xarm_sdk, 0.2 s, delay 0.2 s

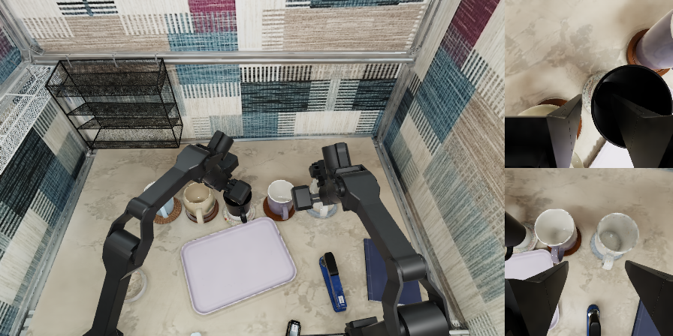R 360 -254 175, 49 7 -87, 14 -99 0, 70. L 446 9 101, 25 -27 -93, -60 -80 7, 34. Camera -101 -60 883, 63 -1 -78, -4 -100 -2
right.set_servo_cartesian([360.1, -253.6, 175.2, -180.0, -29.5, 8.3])
right.set_gripper_position(692)
left.set_servo_cartesian([446.1, 8.8, 100.9, 175.6, -20.9, -35.3])
left.set_gripper_position(340)

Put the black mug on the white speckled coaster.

right.set_servo_cartesian([360.1, -253.6, 175.2, -180.0, -29.5, 8.2])
right.set_gripper_position(695)
left.set_servo_cartesian([424.6, 45.3, 165.0, 176.5, -22.9, -31.3])
left.set_gripper_position(687)
